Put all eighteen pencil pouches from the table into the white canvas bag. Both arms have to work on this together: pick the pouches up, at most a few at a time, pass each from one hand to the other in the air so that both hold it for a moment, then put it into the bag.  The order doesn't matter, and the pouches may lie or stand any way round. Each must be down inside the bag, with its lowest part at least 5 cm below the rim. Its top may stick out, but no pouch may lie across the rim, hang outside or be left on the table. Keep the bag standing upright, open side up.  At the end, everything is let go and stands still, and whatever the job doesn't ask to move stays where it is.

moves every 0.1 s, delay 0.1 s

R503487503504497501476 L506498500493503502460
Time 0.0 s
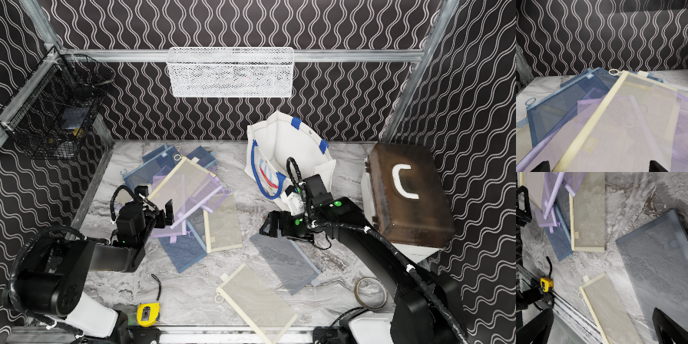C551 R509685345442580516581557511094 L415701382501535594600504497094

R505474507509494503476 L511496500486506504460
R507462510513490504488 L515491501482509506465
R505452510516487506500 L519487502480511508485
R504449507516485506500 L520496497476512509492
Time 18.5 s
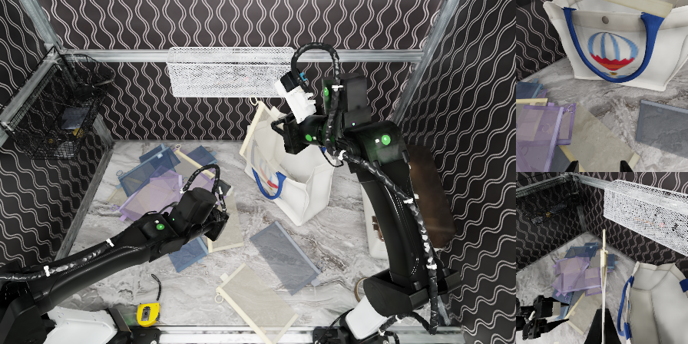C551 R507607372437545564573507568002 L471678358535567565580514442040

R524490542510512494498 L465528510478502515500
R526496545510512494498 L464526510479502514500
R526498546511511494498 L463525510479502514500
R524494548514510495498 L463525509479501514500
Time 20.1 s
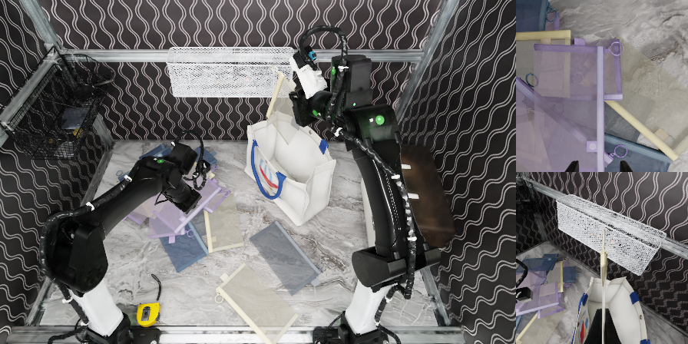C551 R517605393453537580583489554002 L444692374506596527579512440040

R501498498 L487509498492500504500
L490508497493500504500
L492507495494500503500
L494505494495500502500
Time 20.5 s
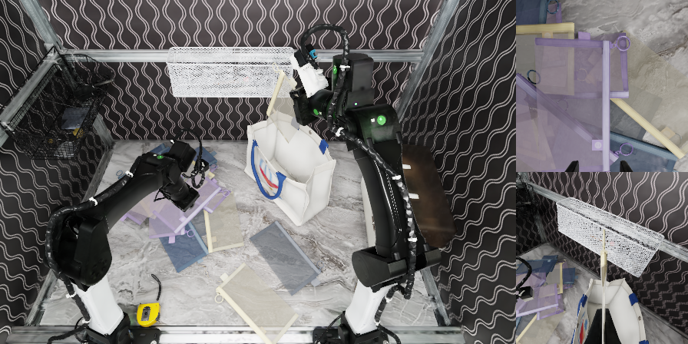C551 R518604393453537581584489554002 L441693375504597523579511440040

L495505495496500502500
L495504495496500502500
L495504496496500502500
R499501498 L496504496497500502500
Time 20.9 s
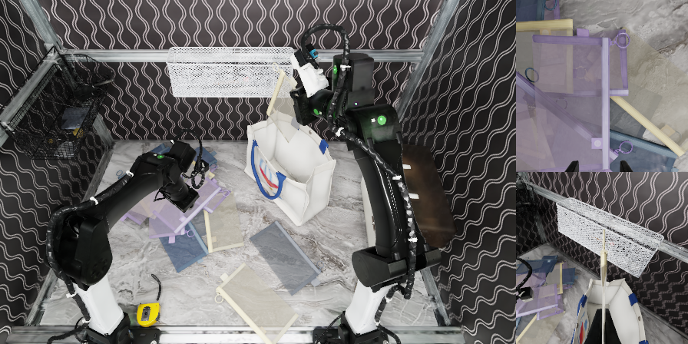C551 R518603393453536581584488554002 L441694374503598522579511439040

L497503497
L498502498
L499502499
hold
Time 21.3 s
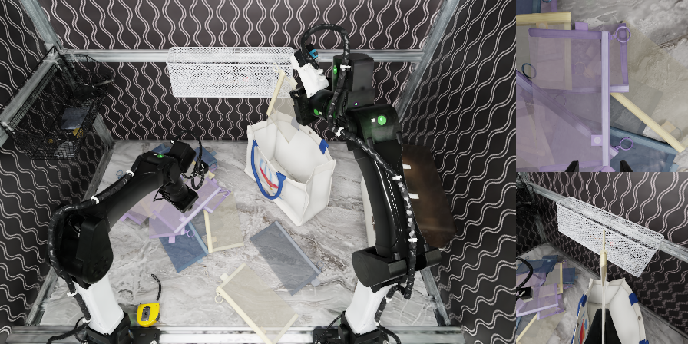C551 R518604393453537580584489554002 L440694374502598520578510439040

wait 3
R499514503498500499499 L501515500503499503500
R497527506496499498499 L502529501506499506500
R496537508494498497498 L503539502508499507500
R495536510495497497499 L505538506510499506500
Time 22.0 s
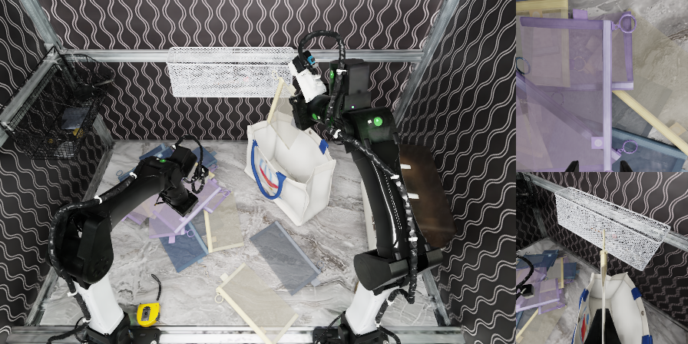C551 R517610394454542578583490554002 L439700372498598520578514439040

R494532510497497497499 L506530513510499503500
R492530509498496498498 L505527516509498501500
R492528509499497498499 L504521514507498500500
R492527509499497498499 L504518509505498499500
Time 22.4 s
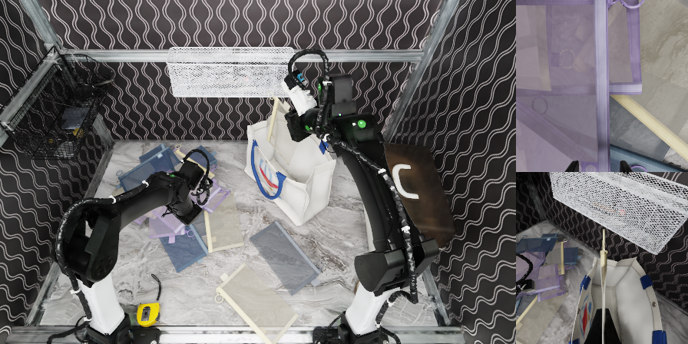C551 R516625397455552573582492557002 L440711373494597524577520439040

R492527509499498498499 L504515507504499499500
R491529510498498497498 L503515505504499499500
R490534510497499497498 L503518503
R489538512496499496499 L503522500
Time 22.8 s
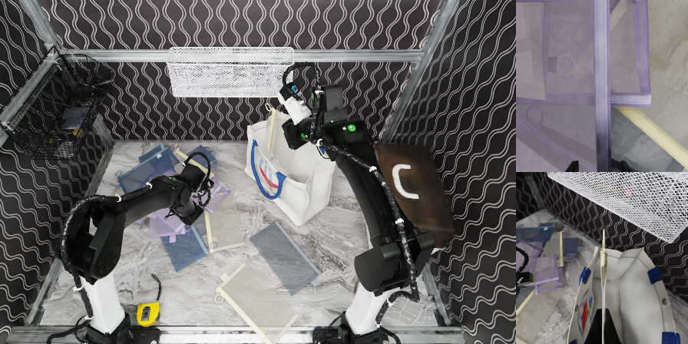C551 R515635399455556570581492558002 L440714375494596528577522441040

R489545514495499495498 L503521497
R490548515495499495499 L503520495
R491550514494500495499 L503519493497500499461
R491550513494500494499 L503519492496500499461
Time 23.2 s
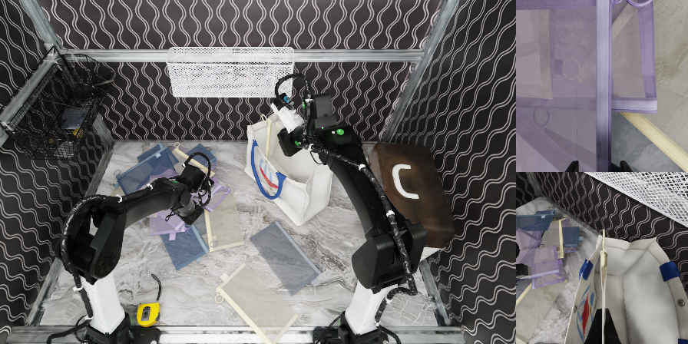C551 R513646401457562566580493559002 L440715378493594532577526442029

R491546513495500495498 L503520489494500499483
R492545512495499495498 L503519488494500499491
R493542511495499495499 L503505488494500499491
R493540510496500496499 L502490489494500499491
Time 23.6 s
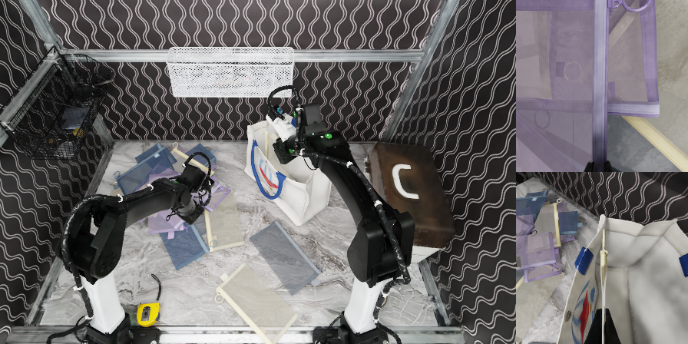C551 R512658403459568561580494560002 L440715378493594533577526442010

R494530507497500497524 L502476488495500499491
R495521504498500497524 L503463489496500499491
R496512504499500498516 L505452490
R496511504 L506444490
